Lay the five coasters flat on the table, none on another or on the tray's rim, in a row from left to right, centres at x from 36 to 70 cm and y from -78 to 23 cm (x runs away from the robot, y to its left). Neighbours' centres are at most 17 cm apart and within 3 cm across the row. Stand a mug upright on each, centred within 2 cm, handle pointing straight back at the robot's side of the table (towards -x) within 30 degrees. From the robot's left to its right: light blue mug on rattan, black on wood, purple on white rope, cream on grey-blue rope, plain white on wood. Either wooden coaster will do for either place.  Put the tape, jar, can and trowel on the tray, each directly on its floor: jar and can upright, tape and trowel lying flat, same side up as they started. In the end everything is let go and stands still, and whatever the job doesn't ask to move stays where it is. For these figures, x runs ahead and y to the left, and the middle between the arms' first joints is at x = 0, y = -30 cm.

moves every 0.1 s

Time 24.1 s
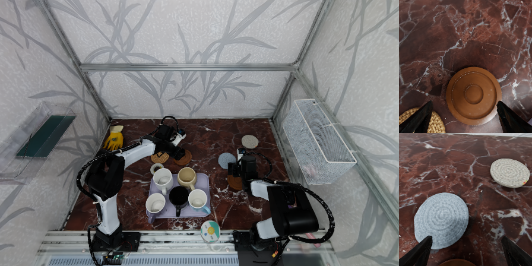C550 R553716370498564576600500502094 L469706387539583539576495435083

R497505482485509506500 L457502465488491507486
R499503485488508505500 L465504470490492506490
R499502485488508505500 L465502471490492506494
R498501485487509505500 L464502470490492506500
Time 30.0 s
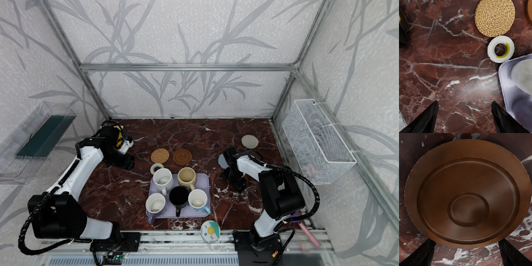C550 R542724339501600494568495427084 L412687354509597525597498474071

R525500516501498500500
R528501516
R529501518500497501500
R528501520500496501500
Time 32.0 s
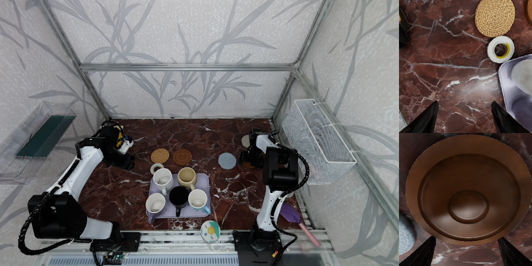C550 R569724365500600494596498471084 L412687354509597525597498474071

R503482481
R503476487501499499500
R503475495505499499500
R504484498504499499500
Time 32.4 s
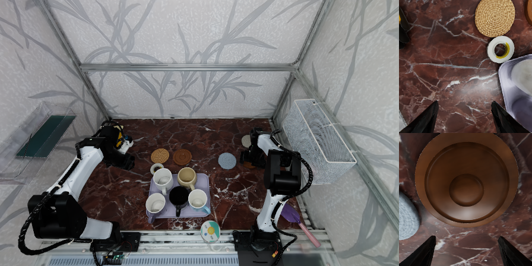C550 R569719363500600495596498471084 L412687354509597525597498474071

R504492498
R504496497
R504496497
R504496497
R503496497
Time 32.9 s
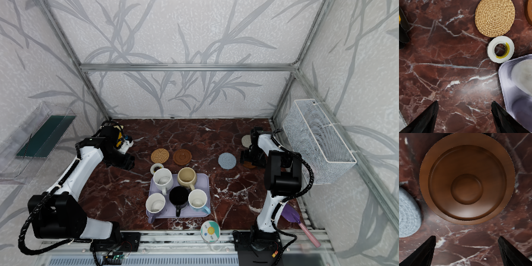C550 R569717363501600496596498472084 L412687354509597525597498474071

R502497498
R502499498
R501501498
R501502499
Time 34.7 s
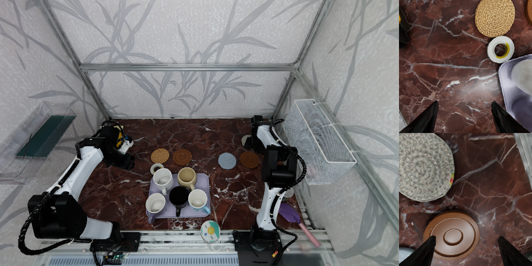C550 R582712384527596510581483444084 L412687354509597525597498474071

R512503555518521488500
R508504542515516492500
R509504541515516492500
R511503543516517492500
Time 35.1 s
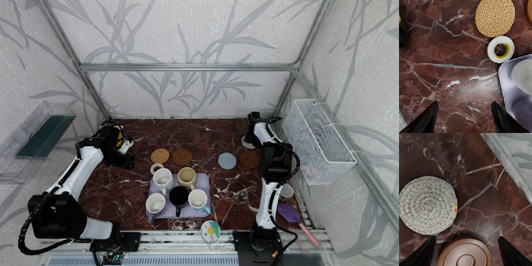C550 R585712396537591516570484430084 L412687354509597525597498474071

R512505551518518491500
R510507548517516492500
R508508541515514493500
R505506530511511495500
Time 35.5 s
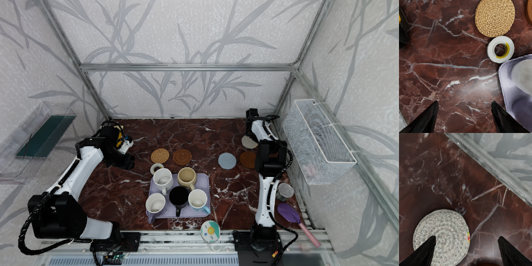C550 R589713408546586522559489420084 L412687354509597525597498474071

R503506527510509496500
R502507524509508496500
R501509523508507497500
R500510521507506497500
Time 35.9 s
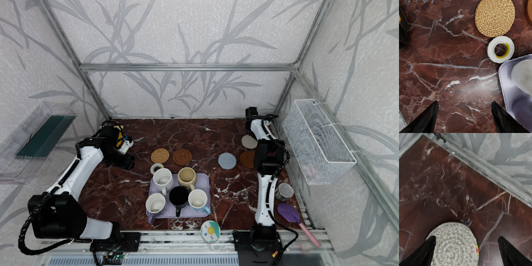C550 R591713413550583524553493415084 L412687354509597525597498474071

R499510520506505497500
R499509519506504497500
R499509519506504497500
R499509517506504498500
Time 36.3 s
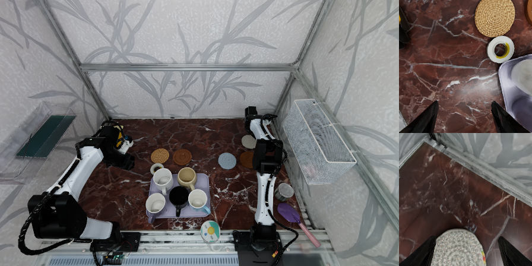C550 R592714416551582525550495414084 L412687354509597525597498474071

R499509516505504498500
R498509513504503498500
R497508511503502498500
R497509508502502498500
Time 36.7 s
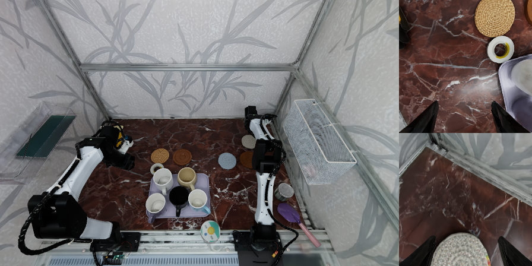C550 R592714418552581526548497413084 L412687354509597525597498474071

R497509508502501498500
R497509508502501498500
R496509506
R497505505
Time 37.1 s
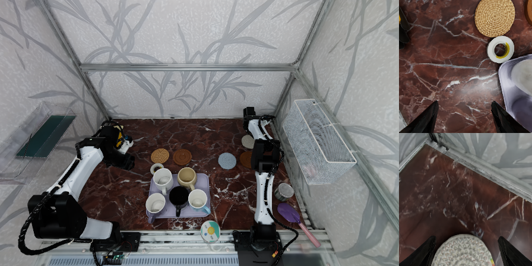C550 R591717419554580526548496412084 L412687354509597525597498474071

R499499504
R501496503
R502496502
R502498500
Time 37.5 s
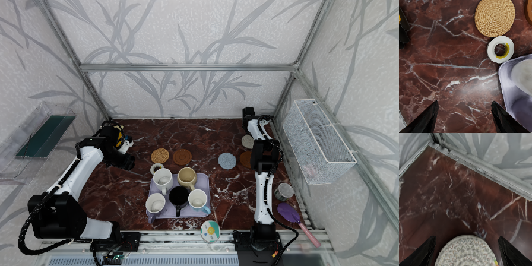C550 R591717420554580527548498412084 L412687354509597525597498474071

R501498500
hold
hold
hold
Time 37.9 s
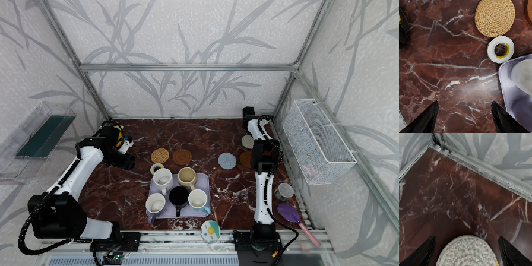C550 R591716421554579528548498412084 L412687354509597525597498474071

R501500498
R501500498
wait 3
R500504503501500501500
R501507508504500501500
R503514508503500502500
R504522507
R503529502499499502500
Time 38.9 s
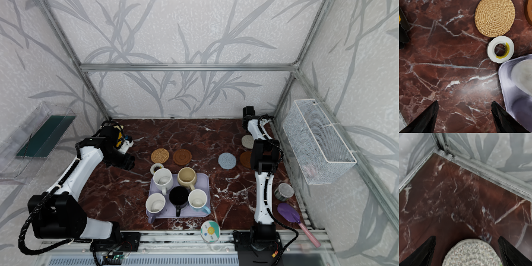C550 R592717423554578531547502412084 L412687354509597525597498474071

R501534497497499502500
R498531496496499502500
R495525496497499502500
R493519497
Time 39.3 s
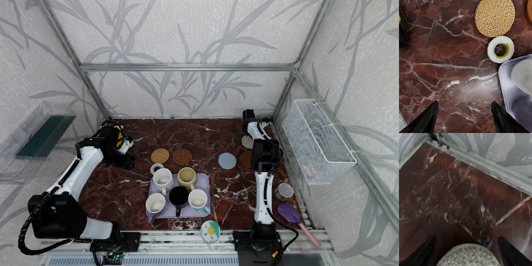C550 R593722422555579528547499412084 L412687354509597525597498474071

R492517496
R491515495
R488511494501499502500
R484506493501499501500
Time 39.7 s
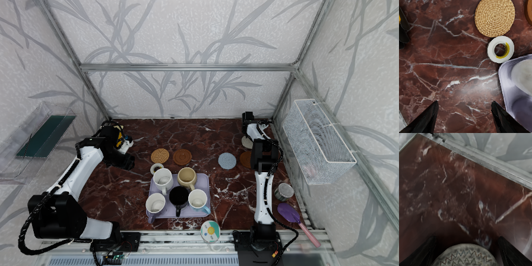C550 R592725420555579527546499411084 L412687354509597525597498474071

R480504490
R473505486498498500500
R469506482496498500500
R463507481495498500500
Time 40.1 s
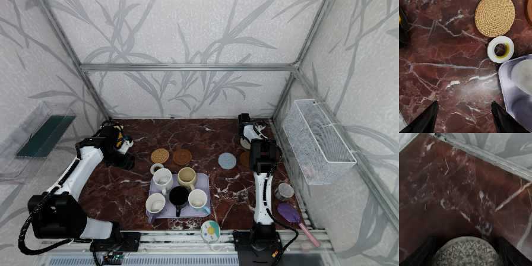C550 R587725418557577529546499411084 L412687354509597525597498474070

R460507481495499499500
R455507481495499499500
R452507481495499498500
R450507482496499498500
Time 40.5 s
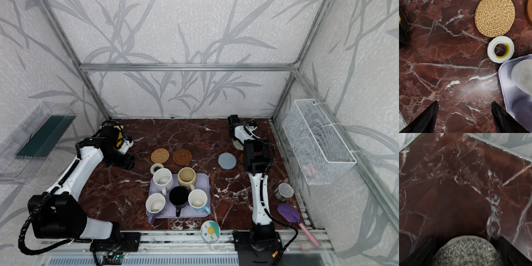C550 R574725416559575529547497412084 L412687354509597525597498474070

R450507483496500497500
R452508485497500497500
R455508488498501496500
R473509489498502496500
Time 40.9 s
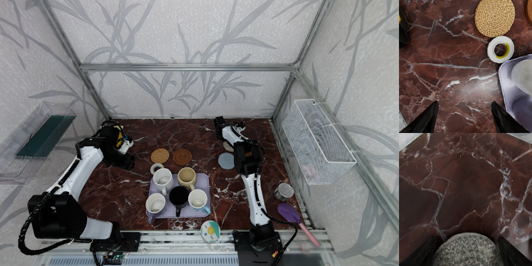C550 R558724415560574531550496413084 L412687354509597525597498474070

R474511490498502499500
R471513491497501501500
R469514492497501502500
R460514492498496505500
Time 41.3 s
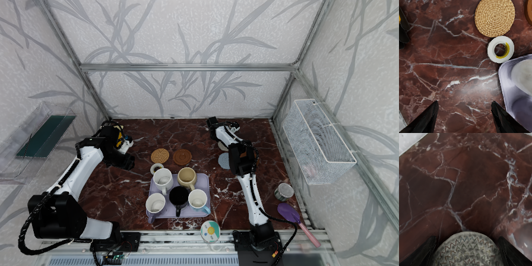C550 R550724415560573533549498413084 L412687354509597525597498474070

R455515490499493508500
R459515491499492509500
R456515486497490510500
R449515481495487512500
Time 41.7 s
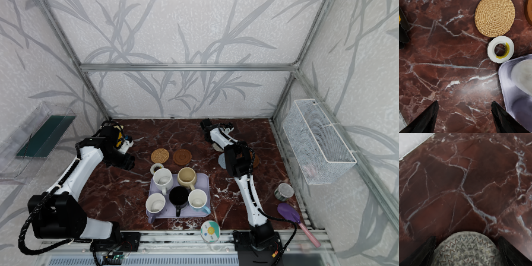C550 R541724414558572538555500416084 L412687354509597525597498474070

R455515482494489512500
R451514480493487511500
R449514480493486511500
R459513481493488510500
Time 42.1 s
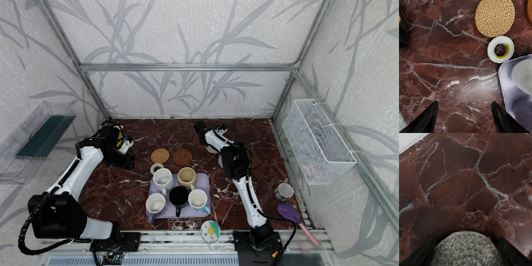C550 R530724411550575543563502422084 L412687354509597525597498474070

R459512479494484509500
R459511478494481508500
R462510476495478507500
R463510475495475505500
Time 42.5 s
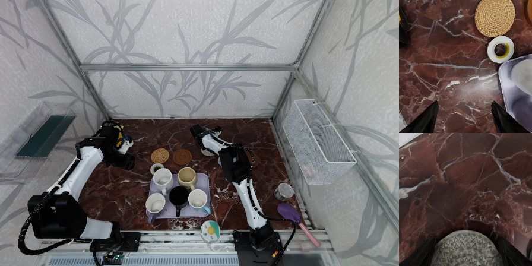C550 R523724408542577548571504430084 L412687354509597525597498474070

R465509473496473504500
R466509473495471504500
R468510471495470503500
R469510469495469501500
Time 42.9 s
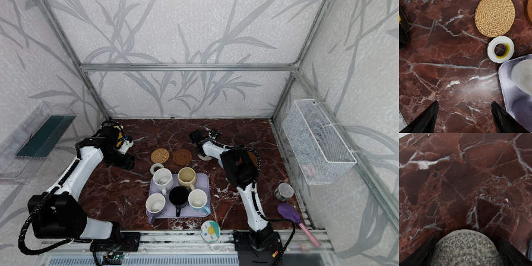C550 R515724400528577557586506450084 L412687354509597525597498474070

R478510468494473497500
R486510469493477493500
R491511476493484494500
R494511482494489496500
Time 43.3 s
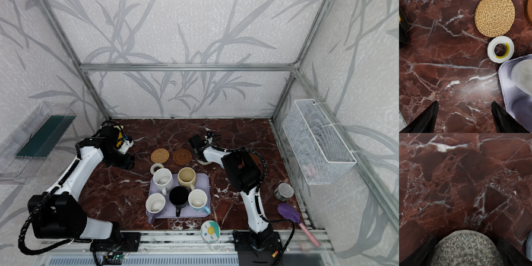C550 R512724395521577561594502465084 L412687354509597525597498474070

R499511482490492496500
R502511478487492495500
R502499480488494495500
R502488484490495496500
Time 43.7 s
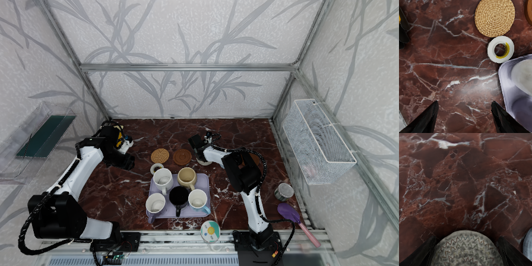C550 R512723394521578558595498467084 L412687354509597525597498474070

R499481490494496498500
R494476496499496501500
R492477499501496503500
R492480501502497504500
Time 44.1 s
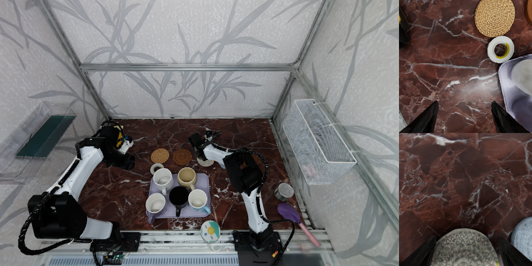C550 R513721392523580555595495469084 L412687354509597525597498474070

R492483501502497504500
R492486500501497504500
R492486500501497503500
R492486500501497503500
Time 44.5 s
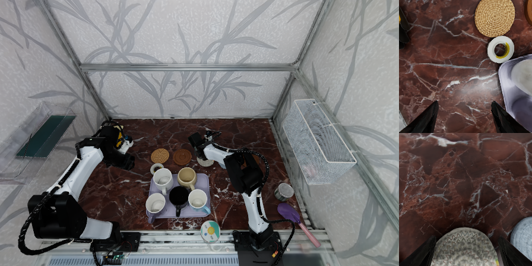C550 R513720392522580556595495469084 L412687354509597525597498474070

R493487501502498503500
R494491501501498503500
R496497500
R498501500
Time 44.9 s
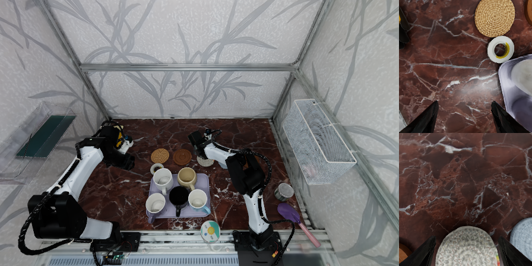C550 R511717392519580557596498471084 L412687354509597525597498474070

hold
hold
hold
R503500487495498495500
R506498474490496490500
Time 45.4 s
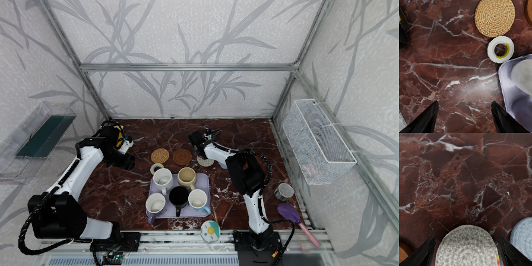C550 R511717391519581555596496472084 L412687354509597525597498474070

R504488460485492488500
R502476451482489487500
R497465447482487487491
R495461444482485487491
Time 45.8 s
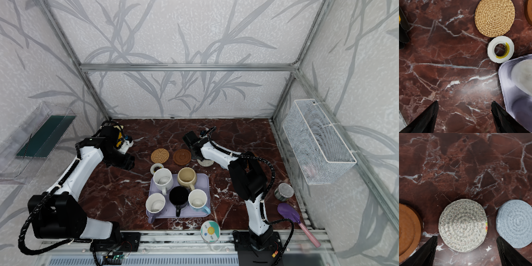C550 R508708379520586547598485485078 L412687354509597525597498474070

R493466440481484486482
R493472437481484485482
R493482440482485485482
R495490446483488486482
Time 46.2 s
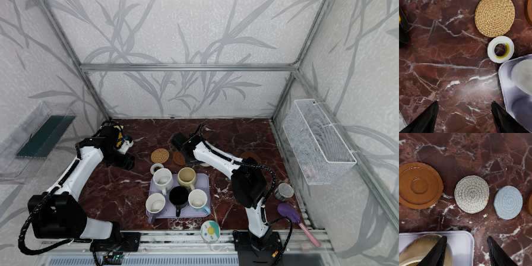C550 R500697363521590539597475506052 L412687354509597525597498474070

R498495455485490488483
R503499468488494490490
R503505474490495490500
R502510477492496491500
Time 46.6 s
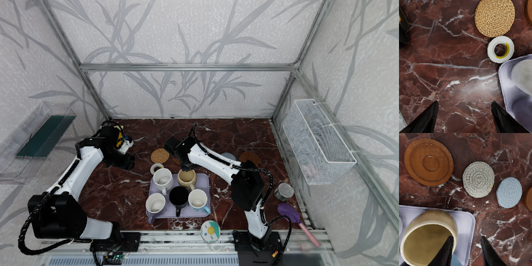C550 R497693354522591534595472516038 L412687354509597525597498474070

R500512479493495491500
R500514482493496492500
R501514486494497493500
R502514488494498493500
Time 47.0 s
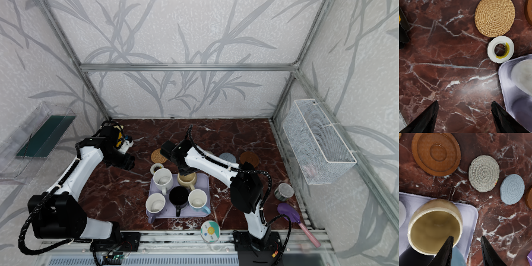C550 R495693349522592533593470521038 L412687354509597525597498474070

R501514489494498493500
R500514489494497493500
R500515489495497493500
R503514491495498493500
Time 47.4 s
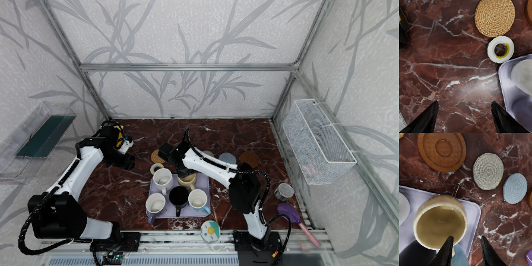C550 R493693347522592532592470525038 L412687354509597525597498474070

R505514493495499493500
R506514496496500493500
R506513497496500493500
R506513497496500494500
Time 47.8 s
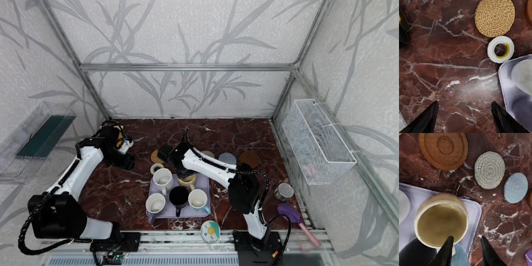C550 R493694346522592531591469526038 L412687354509596525597498474070

R506512497496500494500
R506511497497501495500
R505507498498501496500
R503503499
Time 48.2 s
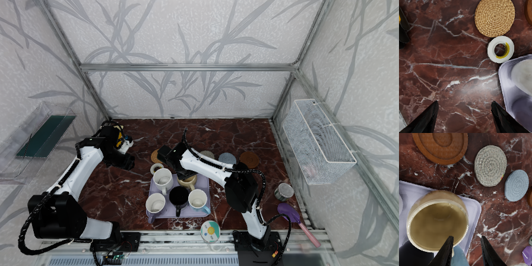C550 R494696345527592529590466527038 L412687354509596525597498474070

R502501499
hold
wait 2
R495506506502500503500
R489513512504500505500
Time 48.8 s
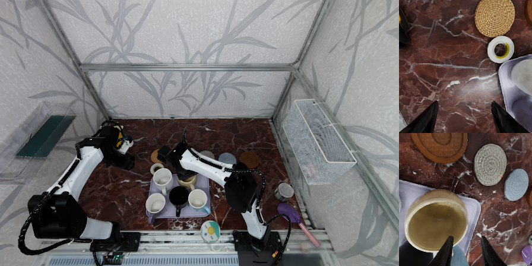C550 R494697345526592529590466527038 L412687354509596525597498474070

R492523515504500505500
R497531516503500504500
R502532513501500501500
R505528514
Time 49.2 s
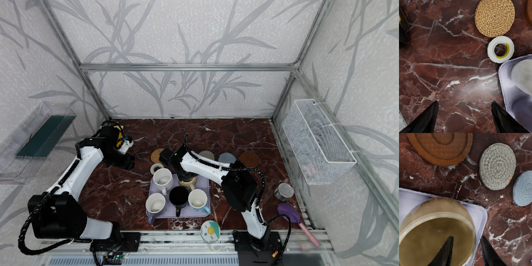C550 R494705348525592529591467526038 L412687354509596525597498474070

R506520509500499499500
R509514504499499498500
R506508502
R505506502
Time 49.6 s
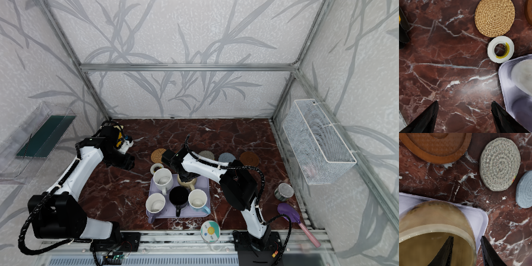C550 R496708348526592529590466526038 L412687354509596525597498474070

R503504503500499499491
R503504503500499500491
R503503503500499500482
R503503503500499500482
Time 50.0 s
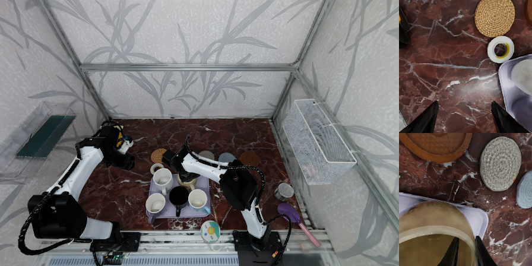C550 R496709348527592528590466527019 L412687354509596525597498474070

R502502503500500500484
R500501502500500500489
R500500500500500500491
R499500499500500500494
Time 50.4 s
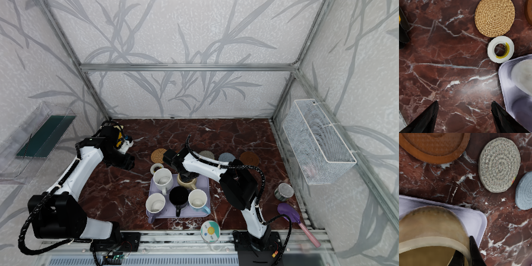C550 R497709349527592529590465527007 L412687354509596525597498474070

R499500499500500500495
R499500499500500500495
R506494501498500498494
R512488503497500496494
R514478509497500496494
R515469517498500497494
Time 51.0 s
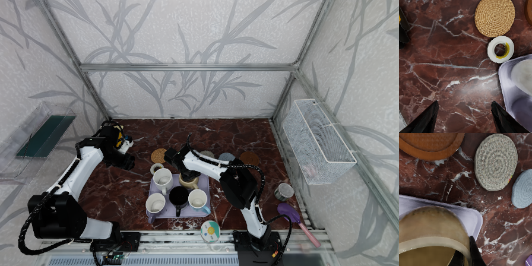C550 R500708350530592526589463528007 L412687354509596525597498474070

R507466523501500501494
R499467524504499505494
R497477515503499504494
R497484507502498502494
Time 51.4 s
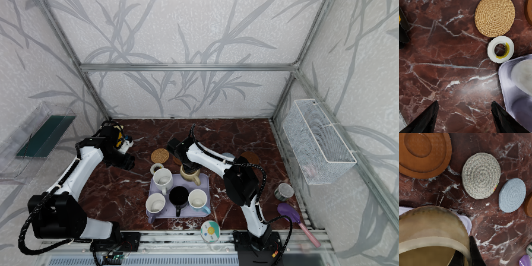C550 R501702356528592527590465527007 L412687354509596525597498474070

R498488503
R497489503
R496488503
R496488504502500502494
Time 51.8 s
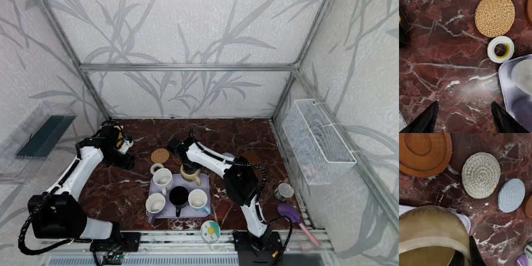C550 R501701356528592527589464528007 L412687354509596525597498474070

R496489503502500502494
R498493502
R500497500
R501498500
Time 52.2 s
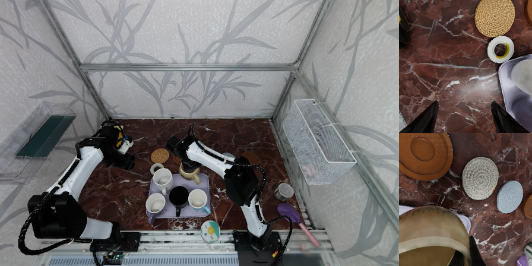C550 R500699357527592528590465528007 L412687354509596525597498474070

hold
hold
R500498501
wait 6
R504499504501502503494
R509499508501505505494
R523498513501508505494
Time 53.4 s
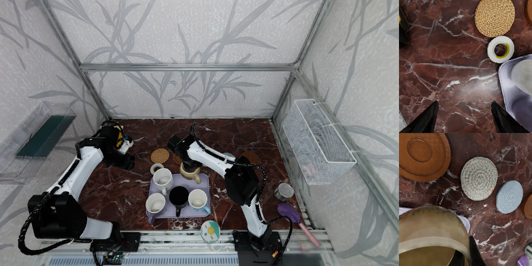C550 R502700358527592527591466526007 L412687354509596525597498474070

R535497515501511505494
R532496512501510504494
R532495512501509503494
R531496512501508503494
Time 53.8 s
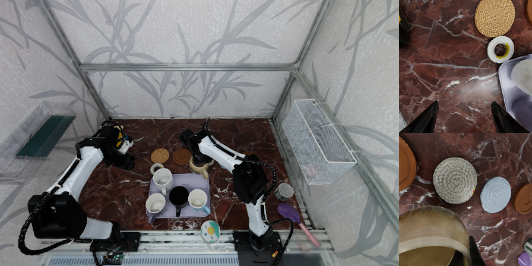C550 R513699363528593525594468514007 L412687354509596525597498474070

R535498513500508502494
R540498512499509501494
R543497513499509500494
R543496511498508499494
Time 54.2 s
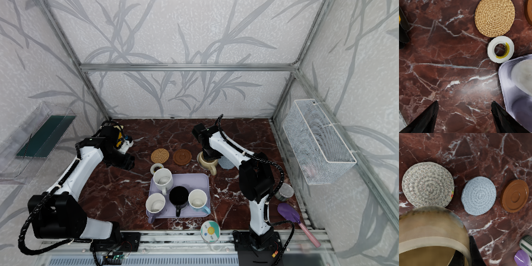C550 R526698368531593521595468504007 L412687354509596525597498474070

R528497505498505499494
R527497506499505499494
R530495510500506499494
R536494515501507499494
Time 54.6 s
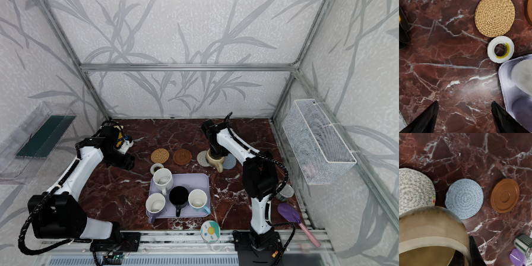C550 R536698371533593517594467498007 L412687354509596525597498474070

R541496521502509499494
R539497523503510499494
R531500522504508499494
R524504519503506499494
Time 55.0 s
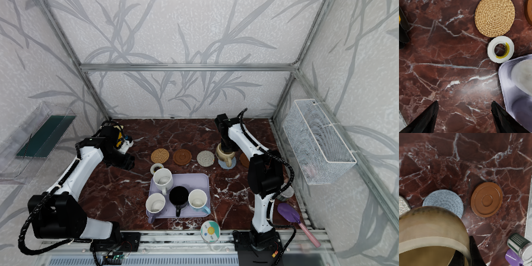C550 R549696376535592516593467485007 L412687354509596525597498474070

R516513513500504498494
R509518509499503499494
R505520507
R503519506
